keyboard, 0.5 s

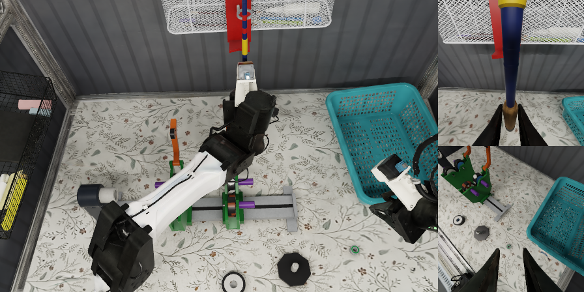R 276 676 272, -43 75 50, 76 0 66, 36. L 17 638 551, -2 23 97, 100 1 2, 21. Camera 924, -6 85 53, 100 7 0

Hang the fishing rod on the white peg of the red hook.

L> x21
